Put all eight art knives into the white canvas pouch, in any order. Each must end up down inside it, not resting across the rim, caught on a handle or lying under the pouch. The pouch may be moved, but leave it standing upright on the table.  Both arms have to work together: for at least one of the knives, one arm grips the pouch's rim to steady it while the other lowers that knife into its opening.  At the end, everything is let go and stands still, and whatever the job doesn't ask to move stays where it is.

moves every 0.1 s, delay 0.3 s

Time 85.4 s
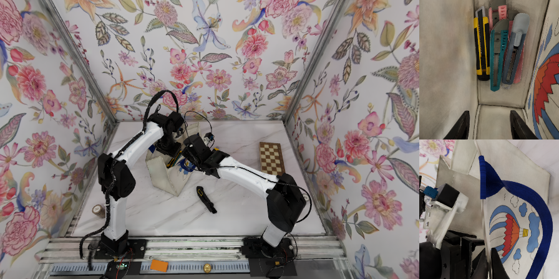C550 R475669374459558570565572478006 L453671375501598518591507460048

L485439512517506487500
L467457528513509488500
L448486543508512491500
L443505552507517493500
L450528557505523495510
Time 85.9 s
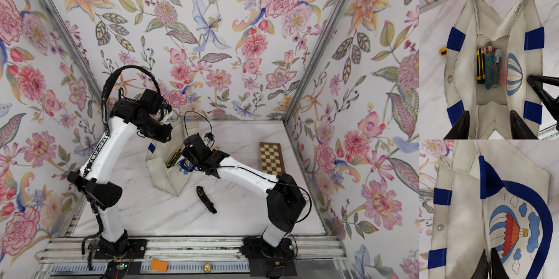C550 R475669374459558570565572478006 L449643377520589540591498458048

L456538562506526496510
L465547562509529497511
L471552560511532498507
L482561553511535499506
L489571551511537499500
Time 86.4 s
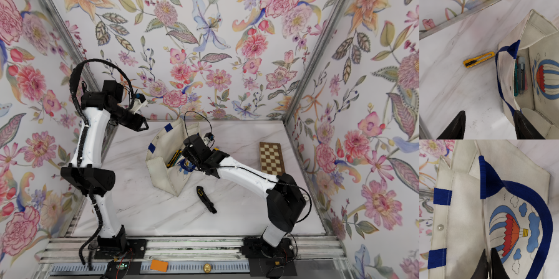C550 R475669374459558570565572478006 L422650396532586539584493446060

L496579544512538498500
L499580540514538497500
L501576533515536496500
L502575529515533495500
L503561523514526495500
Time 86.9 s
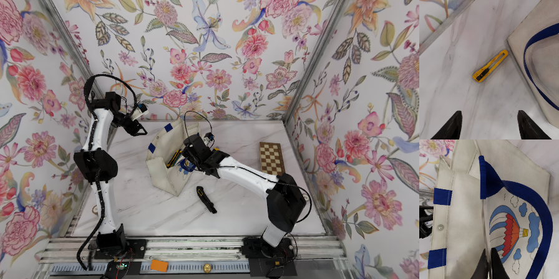C550 R475669374459558570565572478006 L415678412547584529557497418066

L503545519513520495500
L503523514511513496500
L503513509507509496500
L502510507505505496500
L501510505503503496500
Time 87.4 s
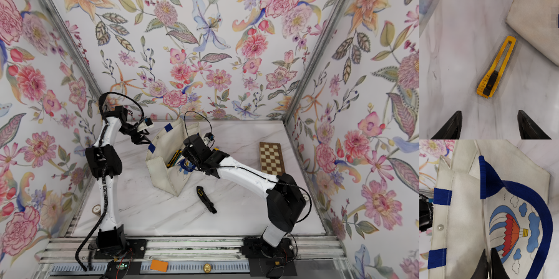C550 R475669374459558570565572478006 L415699419556580522531505405066

L501512502500502496500
L501512501500502496500
L501512500499502496500
L500510500
L501507500
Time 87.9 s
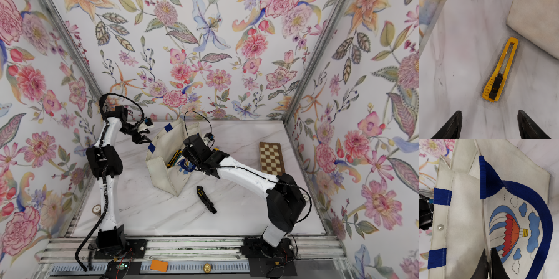C550 R475669374459558570565572478006 L416699420558578524527509404066

L501502500
L501498500
L500496500
L500496500
L500496500
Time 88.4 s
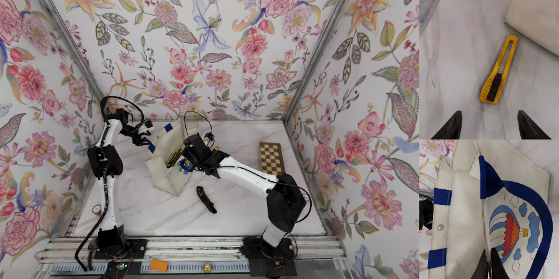C550 R475669374459558570565572478006 L416703420561576522526507404066

L500496500
L500496500
L500496501
L500496501
L500498500
hold
L500502499
L500502498
L508516500499499501505
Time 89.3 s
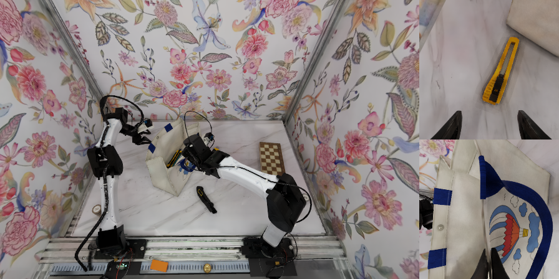C550 R475669374459558570565572478006 L416701421561576524526509404066

L516530502499499501505
L518534505
L517525513505499502500
L511515517507499502500
L506514516506498502500
L503509512505498502492
L501509507502498502492
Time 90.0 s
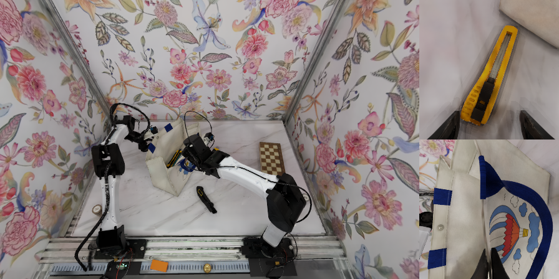C550 R475669374459558570565572478006 L422715419562576519525504403070

L500507504501498502495
L499507504501499503500
L499507503500499503500
L499507502500499503500
L499507502500499503460
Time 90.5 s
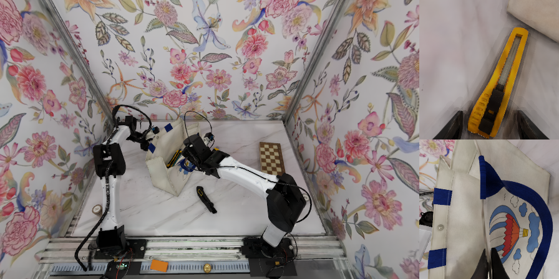C550 R475669374459558570565572478006 L423716421562575523526507404063

L499507501500499503460
L498506500500499503460
L498506499499500502461
L498506499499500502461
L498506499499500502461
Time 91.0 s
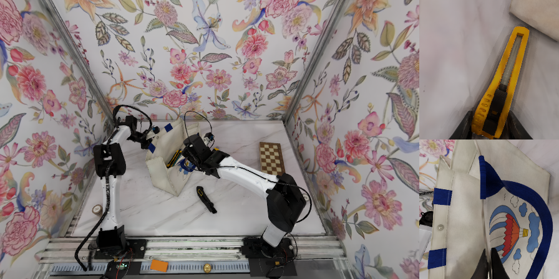C550 R475669374459558570565572478006 L423716422562575524527508404040

L498505499
L498505499
L498506499
L498505499
L498505499
L498505499
L498505499
L498505499
L498505499
L498492499
L498479499
L493456498495490502490
L489436497493481500490
L489416491490467498490
L490394490491456497490
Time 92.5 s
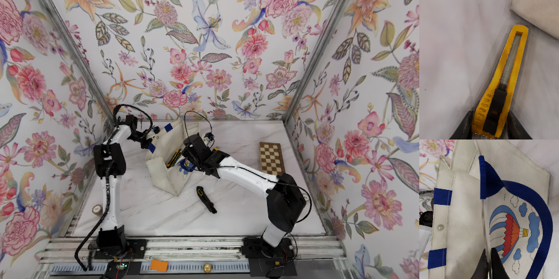C550 R475669374459558570565572478006 L421714422556579524531507405039

L495383486495448496490
L499388482497444495490
L506400474500443493490
L508408472504443492490
L514415464508449491490
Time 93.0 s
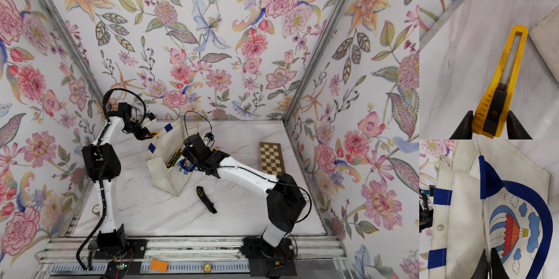C550 R475669374459558570565572478006 L418682417534585541575502434039

L519414461512455491490
L526423453513465491490
L532432447512472490490
L536452438508481491490
L538464434505487492490
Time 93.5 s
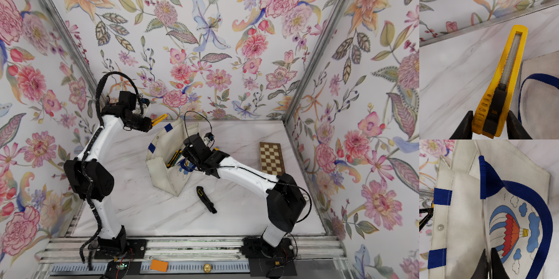C550 R475669374459558570565572478006 L430654401510580560598503480039

L536477436502492494490
L533484440502496496490
L523489454502497498490
L515490464502498499490
L504488481502497498490
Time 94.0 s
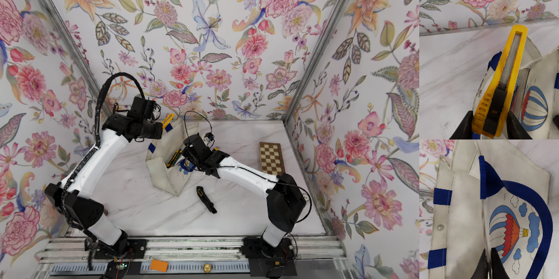C550 R475669374459558570565572478006 L447646379507577564599501487039

L496488490502496498490
L493487494502497497490
L495487495502498496490
L496486496502499496490
L497486495503499495490
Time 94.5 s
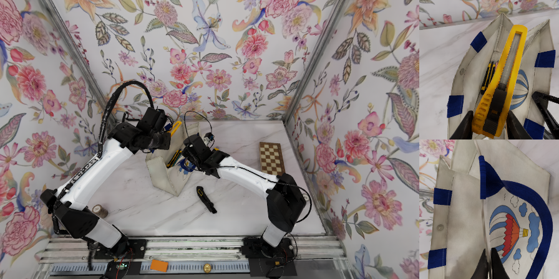C550 R475669374459558570565572478006 L452647371504577563599505488039

L498486496503500496490
L499488497503500496490
L500493499501500497490
L502498501
L502499502
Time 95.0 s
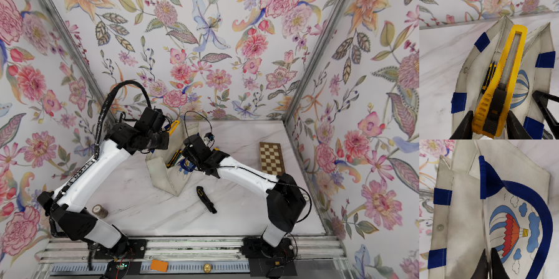C550 R475669374459558570565572478006 L451644370505576565599503489039

L502501502
L501502502
L501503501
L501503501
L501503501
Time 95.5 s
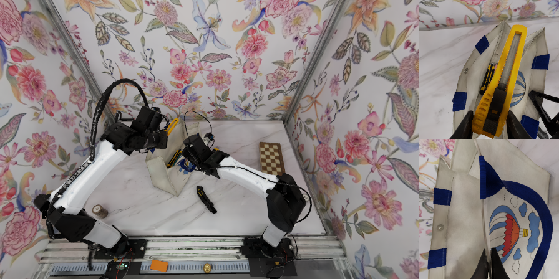C550 R475669374459558570565572478006 L451642370507575566599500489039

L501503501
hold
hold
hold
hold
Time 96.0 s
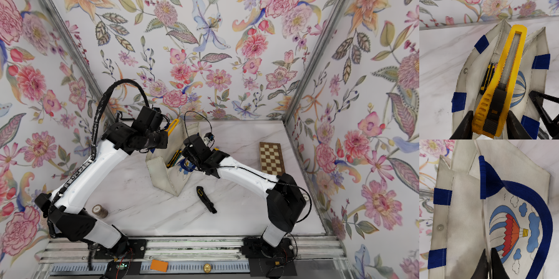C550 R475669374459558570565572478006 L452643370507576565599501489039

L501513501490500501490
L501527502481500501490
L502549503467500502490
L502567499456501503490
L503575495454505504490
L504578491454508504490
L504572488464513504490
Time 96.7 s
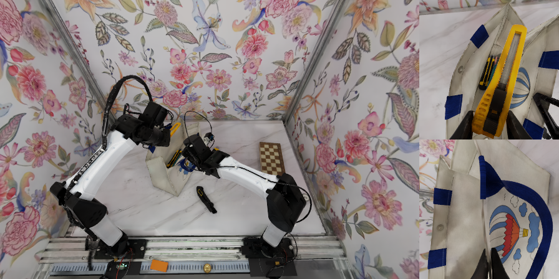C550 R475669374459558570565572478006 L453657376504591540600500491039

L506563492474517504490
L505551494484519503507
L505544498490519502500
L504540500493516502500
L503536503494514501500
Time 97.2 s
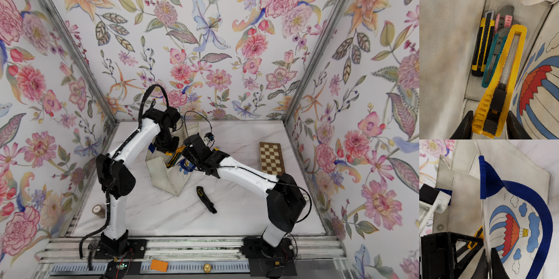C550 R475669374459558570565572478006 L455681377500600505598501480039

L502526501496510501500
L501517498496507501500
L499512495496505501514
L498511493495504502510
L497510492495503502505
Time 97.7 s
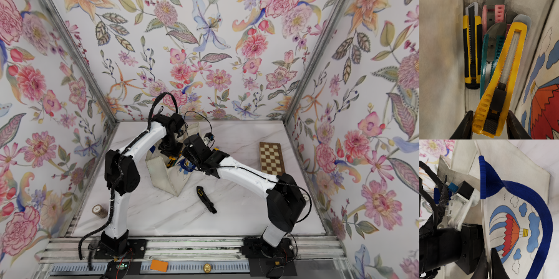C550 R475669374459558570565572478006 L456691380500600503594500467039

L497510492495502502500
L497509492495502501500
L498506494496501501500
L499503496
L500501497
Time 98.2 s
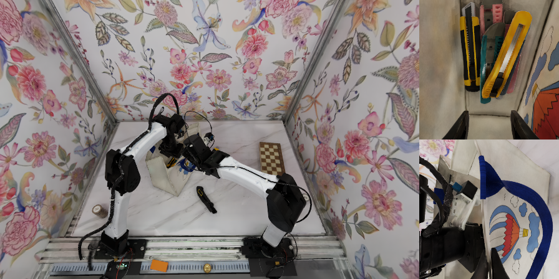C550 R475669374459558570565572478006 L456693379500600501593501464049

L500501497
L500500497
L501500498
hold
hold
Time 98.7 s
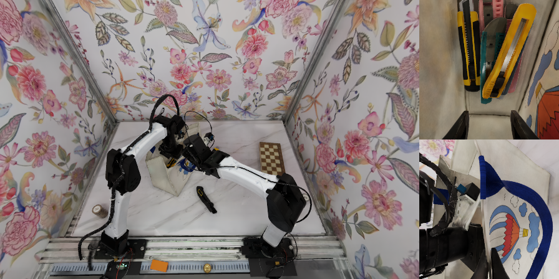C550 R475669374459558570565572478006 L456693379499600499593500464049

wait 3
L499486497502496499500
L497473493504491498500
L494449488509485496500
L492426483514480495500
L491405484521480493500
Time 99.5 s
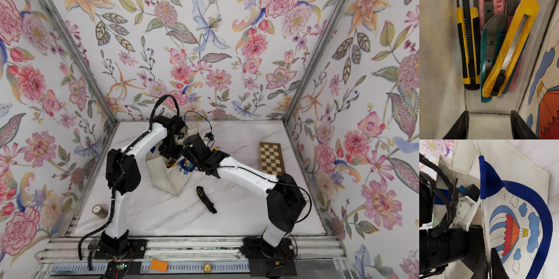C550 R475669374459558570565572478006 L455693377499600497595500468049

L492397486526481493500
L495398496532487494500
L497401503537493496500
L492426480530485498500
L487447455523474498500
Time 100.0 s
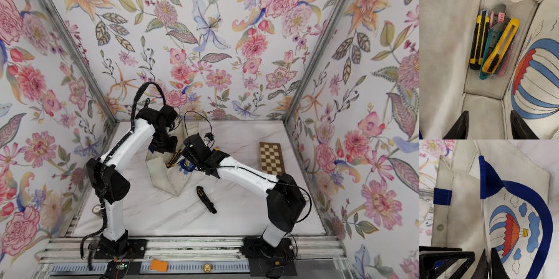C550 R475669374459558570565572478006 L454664372507598519599496484049

L489474433515466496500
L494491429512462493500
L503511434508462492500
L510523441507463492500
L521531450508468493507
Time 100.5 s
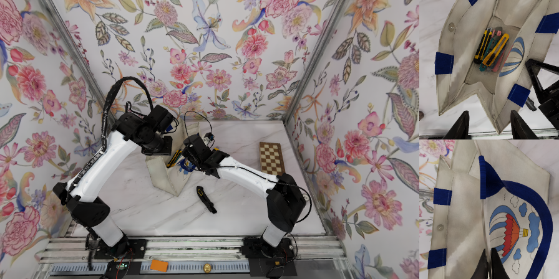C550 R475669374459558570565572478006 L456649347501592540600496506049

L528534456509472494507
L535536464512477496507
L542539470514480498500
L548547479517485501500
L550550484519488503500
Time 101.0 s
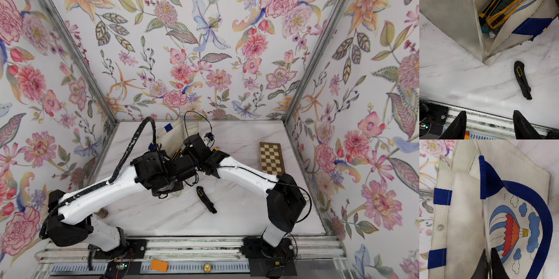C550 R475669374459558570565572478006 L466663323492592539596497528057

L553550498521491504500
L556548509521493504500
L558538522517493501500
L555530530512493499500
L542515529507494496500
